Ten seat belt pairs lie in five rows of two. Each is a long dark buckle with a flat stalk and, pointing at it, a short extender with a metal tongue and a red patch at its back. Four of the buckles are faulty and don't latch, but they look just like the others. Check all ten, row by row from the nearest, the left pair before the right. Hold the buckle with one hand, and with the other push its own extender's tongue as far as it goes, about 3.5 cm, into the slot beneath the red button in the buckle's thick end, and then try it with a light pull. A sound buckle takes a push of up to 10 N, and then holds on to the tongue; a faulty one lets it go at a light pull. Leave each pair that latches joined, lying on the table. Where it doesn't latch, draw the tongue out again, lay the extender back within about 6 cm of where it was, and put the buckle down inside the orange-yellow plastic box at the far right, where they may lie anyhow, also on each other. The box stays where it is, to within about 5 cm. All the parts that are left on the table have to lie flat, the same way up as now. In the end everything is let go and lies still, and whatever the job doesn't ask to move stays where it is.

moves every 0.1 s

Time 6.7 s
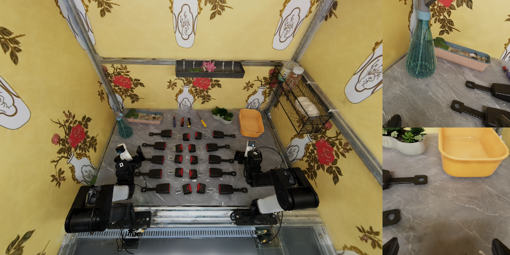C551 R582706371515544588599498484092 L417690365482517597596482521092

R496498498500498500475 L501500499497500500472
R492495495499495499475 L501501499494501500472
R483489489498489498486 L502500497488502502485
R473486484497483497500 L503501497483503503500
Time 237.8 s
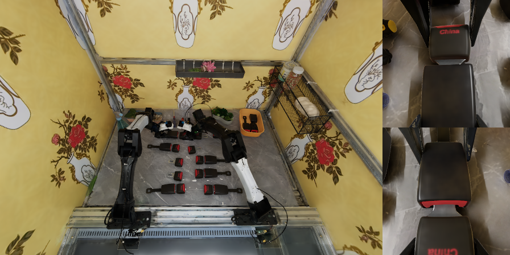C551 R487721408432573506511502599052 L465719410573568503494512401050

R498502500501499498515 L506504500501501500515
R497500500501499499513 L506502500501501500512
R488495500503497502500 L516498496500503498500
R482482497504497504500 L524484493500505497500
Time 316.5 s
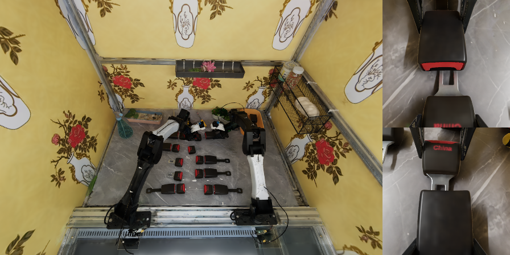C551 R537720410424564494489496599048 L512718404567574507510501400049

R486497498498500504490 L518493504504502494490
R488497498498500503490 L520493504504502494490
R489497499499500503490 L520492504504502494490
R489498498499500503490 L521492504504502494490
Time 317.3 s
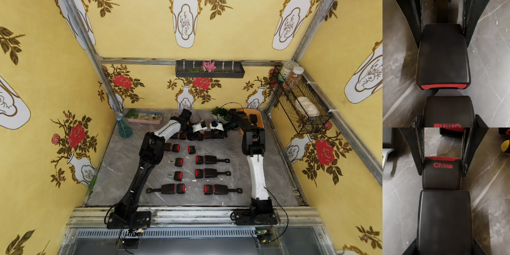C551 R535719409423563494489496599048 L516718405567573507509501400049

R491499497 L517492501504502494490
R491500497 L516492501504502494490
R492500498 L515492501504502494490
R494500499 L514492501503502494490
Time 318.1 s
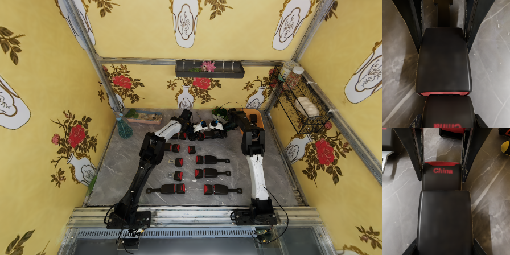C551 R535718409423563494490497599048 L517718406568573508510502401049

R494501498 L512492501503503495490
R494501498 L511493500503503496490
R494501498 L511492500503503496490
R494501498 L511493500503503496490
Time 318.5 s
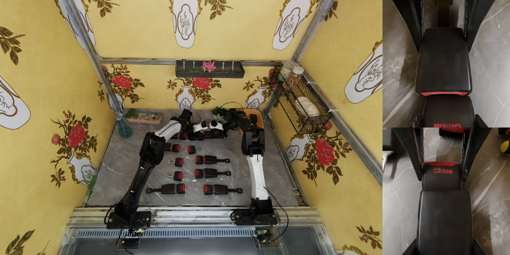C551 R535718410423563494490497599048 L517718406568573508510502401049

R494501498 L511493500503503496490
R494501498 L511492500503503496490
R494501498 L511493500503503496490
R494501498 L511493500503503496490
R494501498 L511493500503503496490
R499501498500499502490 L507494500503502496490
R503502499500499501490 L502495499502502497490
R508503500500499500490 L496496499502502498490
R512504500500499499490 L489498497501501501490
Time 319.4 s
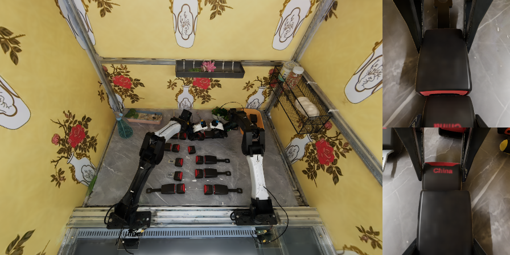C551 R535718410423563494489497599048 L517718406571570508509502400049

R517505500500499498490 L483500496500500503490
R523506501500500497490 L478501496500500505490
R525503501500501497490 L474501495498499507490
R527501502500501496490 L469502495497498508490
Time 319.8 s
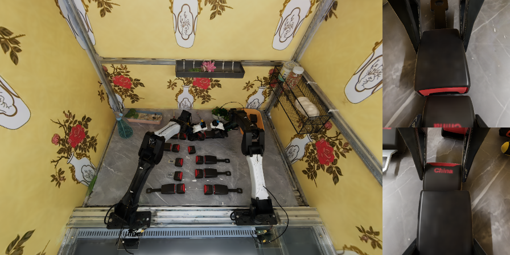C551 R536718409422562492487497599048 L518718405573568508507505400049

R529501502500502495490 L471498497496497509490
R530502502501502495490 L473496499496496509490
R530507500500502494490 L474494501495496509490
R531512501499503493490 L476497502495496509490
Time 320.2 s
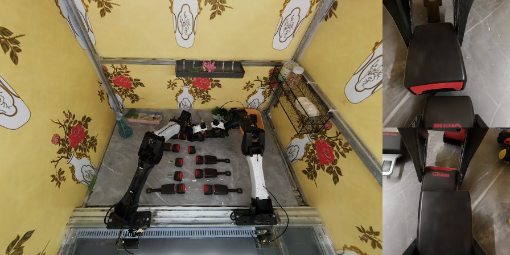C551 R536716409421561491486496599048 L517718404573568507505504400049

R530515502499503493490 L478498505496495509490
R528516502499503493490 L480500508498495508490
R527516502500503493490 L478504510499495508490
R527514502500503493490 L476508510499494508490
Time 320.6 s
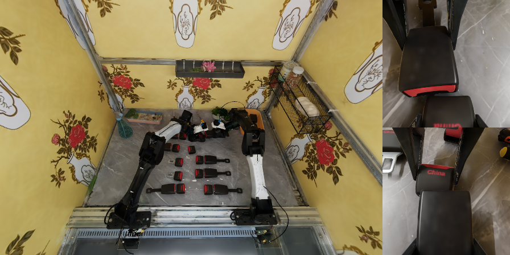C551 R537716409421560491486496599048 L519718402572569504504502400049

R527514502500503492490 L474506511499494507490
R527513502500503492490 L474503512500494507490
R527513502500503492490 L474503512500494507490
R525512502500503493490 L474503512500494507490
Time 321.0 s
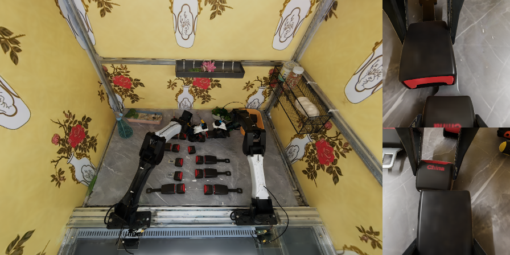C551 R540718409421561492488497599048 L519718402572569504504502400049

R519510502500501493490 L474503512500494507490
R510507501501500493490 L474503512500494507490
R503504500501499495490 L477503510500495507490
R499502499500499497490 L478503509500495507490
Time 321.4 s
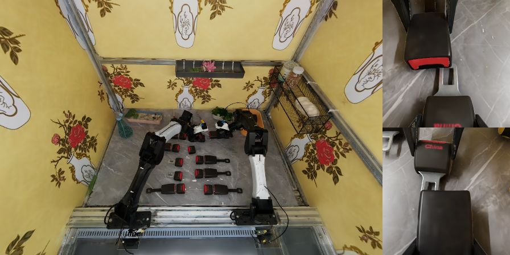C551 R544719410423564494490497599048 L519718402572569504504502400049

L479503509500495507490
L482502508500495506490
L486502506500496505490
R499498500 L493503502500497504490
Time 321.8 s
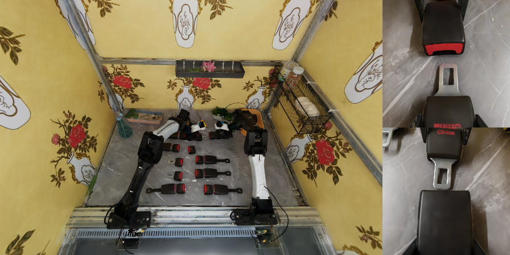C551 R544720410425566493489497599048 L513718405569572506507502400049

R499497500 L499503498
R499497500 L502503497
R499497500 L502503497
R499497500 L503503496
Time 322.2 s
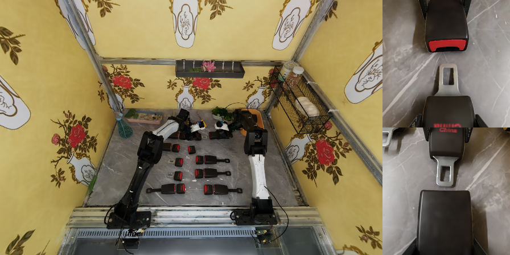C551 R544720410425566493489497599048 L513718406568573507508503400049

R499497500 L503503496
R499498500 L503503496
R499498501 L503503497
R499497501 L502503497
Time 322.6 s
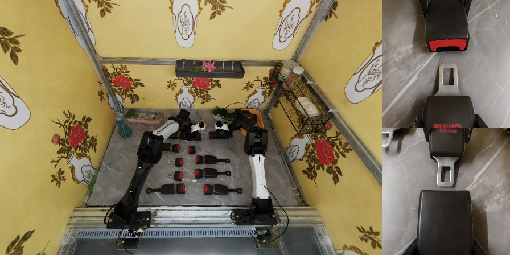C551 R544720410425566493489497599048 L513718405567573508508503400049

R499498501 L502503497
L502503497
L502503498
L501503498
R499499500 L501500498
R500498500 L501497499
R500498500500501501490 L502497500
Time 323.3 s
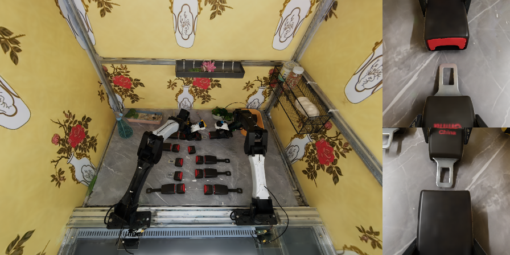C551 R544720410425566493489497599048 L513718405567573508509503400049

R500498499500502501490 L502497500499499500490
R500500499 L502500500
R500500500 L502503501
R500498501 L502503501
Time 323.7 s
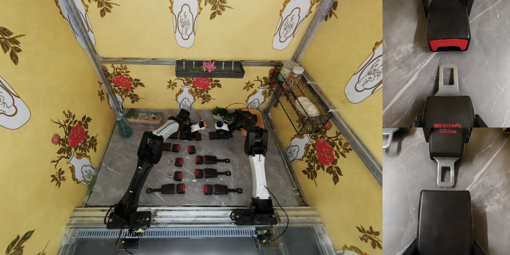C551 R544720410424565493489498599048 L513718405567574508510502400049

R500498501 L502504501
R500498501 L502504501500500500520
R500498501 L502504501500501500520
R500498501 L502503501500500499516
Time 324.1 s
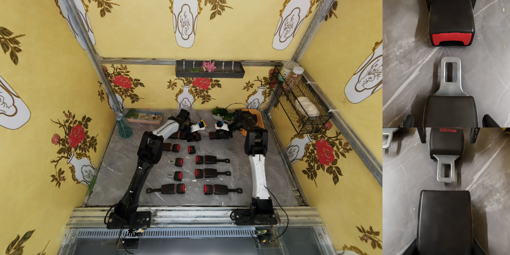C551 R544720410424565494490498599048 L511719406565576509511503401068

R500498501 L504501500500500497500
R500498501 L503501499500498497500
R500498501 L502501500500496496500
R500498501 L502495502501496496500
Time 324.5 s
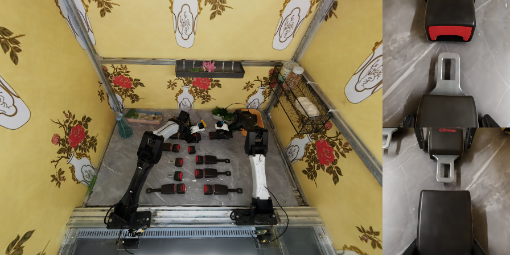C551 R544720410424565494490498600048 L511722405566575510514501401068

R500498501 L501493502501497498500
R500498501 L501493502
R500498501 L500493501
R500498500 L500493501
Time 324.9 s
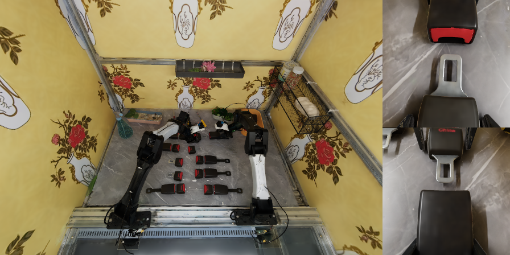C551 R544720410424565494490497600048 L512722405566574511515501401068

R501498500 L500493501
R501498500 L500493501
R501498500 L500493500
R501498500 L500493500
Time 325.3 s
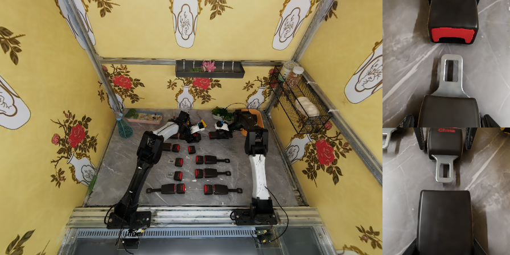C551 R544720410424565495490497599048 L512722406566574511516501401068

R501498500 L500494500
R501498500 L501493501
R501498500 L501494500
L501494500
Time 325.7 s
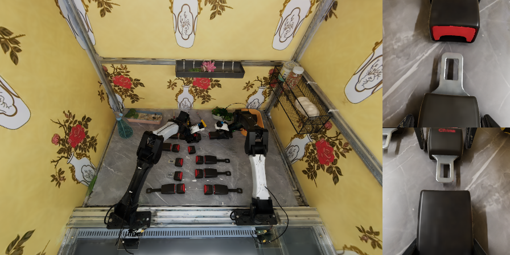C551 R544720410424565494490497600048 L511722406566575511516501401068

L501494500
L502494501
L502494501
L502495501
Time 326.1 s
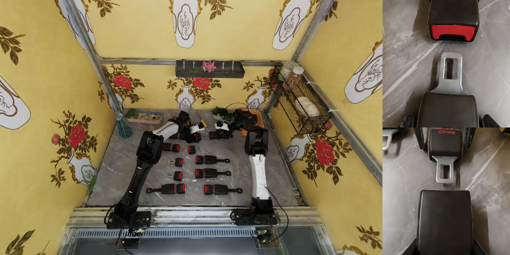C551 R544720410424565494490497600048 L511721405565575511516500401068

L502496501
L502497501
L502499501
L502497501
L501496500501502499500
L501494500502502499500
L502493500502503499500
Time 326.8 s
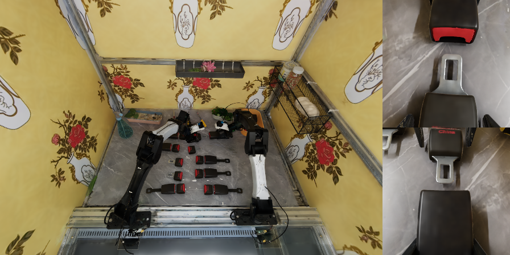C551 R544720410424565494490497600048 L511721405566575511516501401068

L501493500502502499500
L501495500
L501496500
L501497499
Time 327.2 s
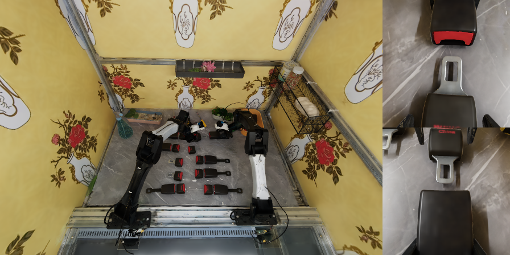C551 R544720410424565494490497599048 L511719406566574512516502401068

L501498499
L501498499
hold
hold
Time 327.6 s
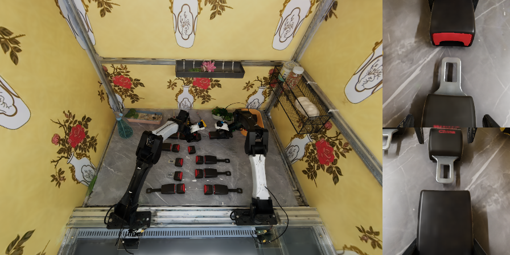C551 R544720410424565494490497599048 L511719406566574512515503401068

hold
hold
hold
L500500500499500500462
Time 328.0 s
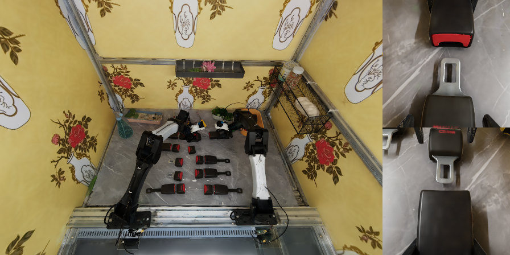C551 R544720410424565494490497599048 L512719405567574512514503401068

L500500500499500500462
L500500500499500500480
L500500500500500500482
L500501500500500500482
L500500500500500500482
R500499500 L501496500
R500498500 L502493500
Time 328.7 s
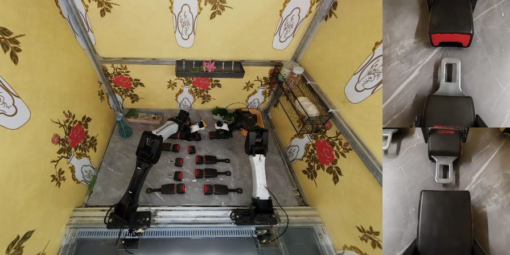C551 R544720410424565494490497599048 L512719405566574511514502401049

R500497500 L502492501
R500498500 L504490502
R500498500 L507488503
L508487505504500498490
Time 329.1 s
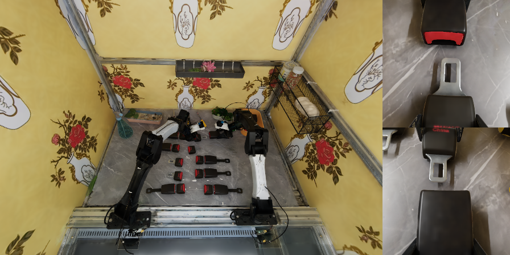C551 R544719410424565495490496599048 L512718404566575509514500401049

R500500499499499500490 L507492507505500498490
R500503498 L506496508505500498490
R500504499 L504497509505499498490
R500509497 L504497509505499498490
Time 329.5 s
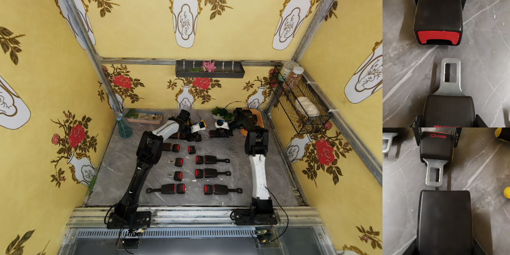C551 R544717411424565495490495599048 L512718403566575509513500401049

R500510497 L504497509505499498490
R500510497 L504497508504499498490
R500511497 L503497508504499499490
R500511497 L503498506503499499490
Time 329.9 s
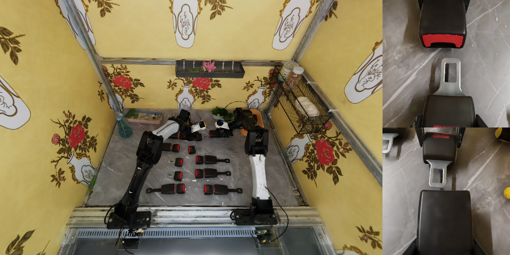C551 R544717411424565495489495599048 L513717404566574510513502401049

R500510497 L502499505
R500510497 L501500503
R500510497
R500510497
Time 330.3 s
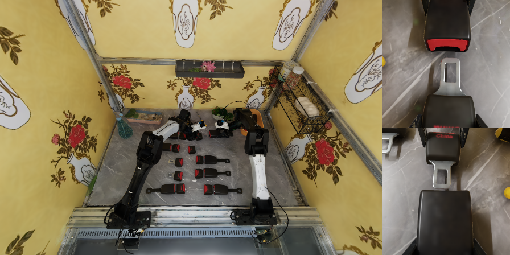C551 R544717411424565495489495599048 L513717406567573512514504401049

R500509497
R500508498
R500505498
R500502499
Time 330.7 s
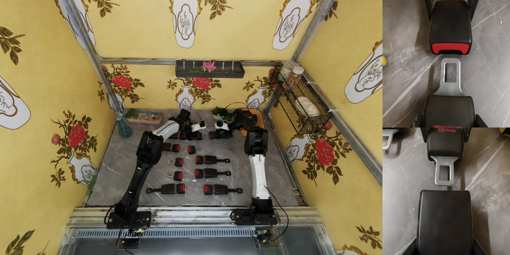C551 R544720410424565494489497599048 L513717406567573512514504401049

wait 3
R499499501 L500502499
L500503499
R498499500 L500504499
R497499501 L500505500
R497499500 L500505500
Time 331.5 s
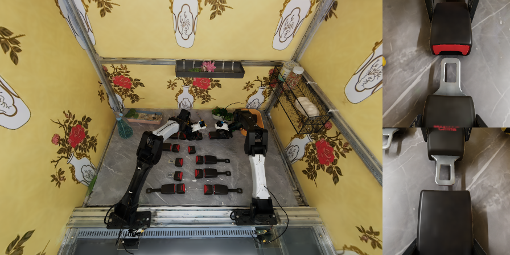C551 R544720410424565494489497599048 L514717406567573512514504401049

R497498501 L499505500
R497498500 L499505500
R497497500 L499505500
R497497500 L499505500
R497497500 L499505500
R497497500 L499505500
R497497500 L499505500
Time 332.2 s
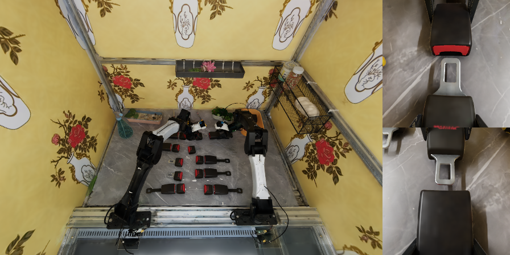C551 R544720410424565494490498599048 L514717406567573512514504401049

R497497500 L499505500
R497497500 L500505500
R498497500 L500504500
R498497500 L500504500
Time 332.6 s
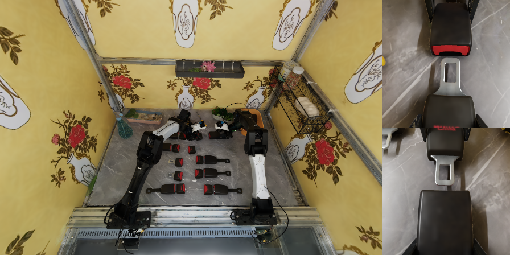C551 R544720410424565494490498599048 L514717406567573512514504401049

R498497501 L499503500
R498497501 L500502500
R500497501
R504497502
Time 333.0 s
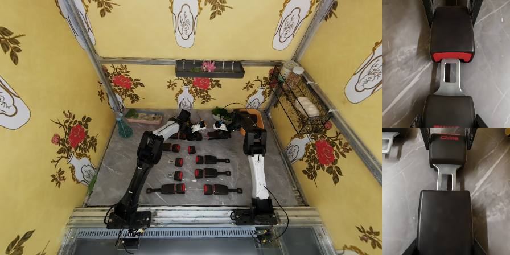C551 R542720409424565492488498599048 L513718405567574512514503401049

R507497503
R506497502
R506497502
R505497502 L500501500
R504497502 L500502500
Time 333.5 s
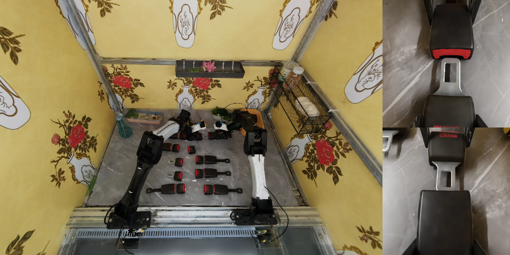C551 R543720409424565493489498599048 L514718406567574512514503401049

R501497501 L500502500
R498497500 L500502500
R496497500 L499502499
R493497499501501500490
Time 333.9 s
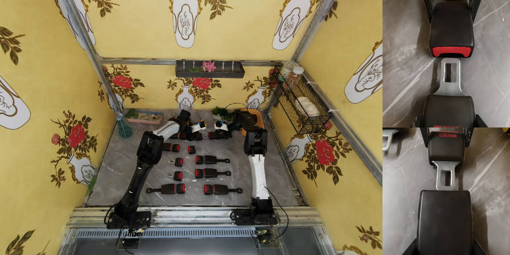C551 R543720409424565493489498599048 L514718406567574512514503401049

R492498499
R491498498501502500490
R488498500 L502498500501501499490
R485498499 L504497500
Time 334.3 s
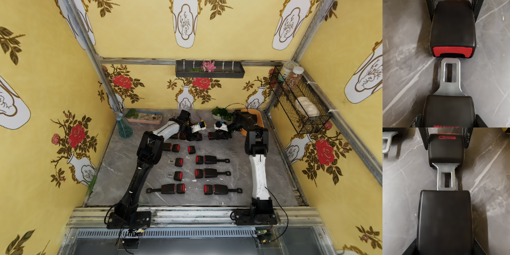C551 R543720409424565495492499600048 L513719405567574512514503401049

R481496499501498503490 L510493499502501496490
R481495498501497505490 L515491498502501495490
R483494497501497506490 L517489497502502494490
R484494498500498506490 L518489497502502495490
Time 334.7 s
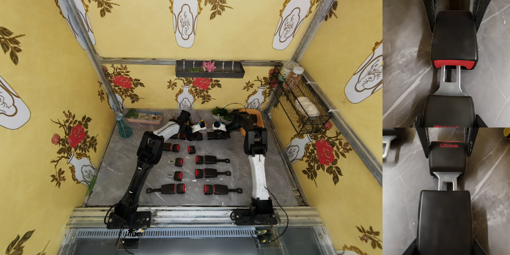C551 R540720409424565495491498600048 L514719406568572513514504401049

R482494497500498506490 L520488496502502496490
R481494497500498506490 L520488497502502496490
R482495497500498505490 L516489499501501496490
R483495498500498505490 L516488500501502496490
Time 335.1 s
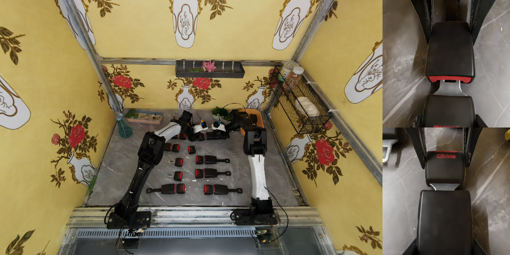C551 R539720408424565494490498600048 L517718405568572513514504401049

R482494498500498506490 L519487500502502496490
R481495498500498506490 L519486499502503496490
R481494497500498506490 L519485498503503496490
R480494496500497506490 L519484498503504495490
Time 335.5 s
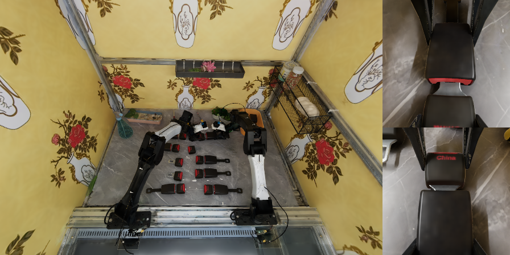C551 R539720408424565494490498600048 L518718405569572513515504401049

R480494496500497506490 L519485498503504495490
R482494497500498506490 L517485498503503495490
R481494497500498506490 L517485498503503495490
R482494497500498506490 L517485498503503495490
R482494497500498506490 L517485498503504495490
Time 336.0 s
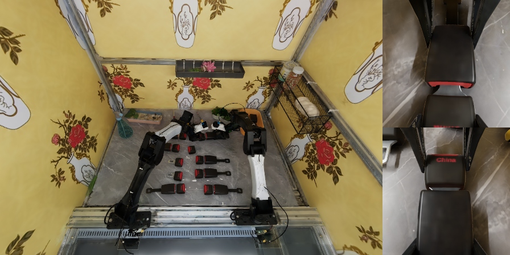C551 R538720408424565494490498600048 L518718405568572513515504401049

R482494497501498506490 L517485498503504495490
R483494497501498506490 L517485498503504495490
R483494496500497506490 L516485498503504495490
R484493496500497506490 L516485498503504495490
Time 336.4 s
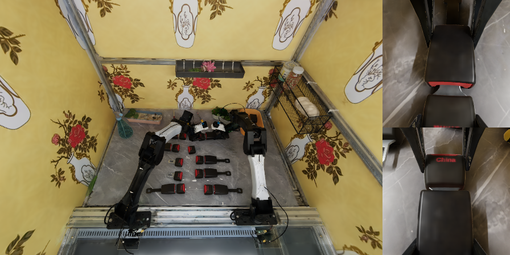C551 R538720409424565495491497600048 L518718406568572513515504401049

R484493496500497505490 L516485498503504495490
R484493496500497505490 L517485498503504495490
R484493496499497505490 L517485498503504495490
R485493496499497505490 L517485498504504494490
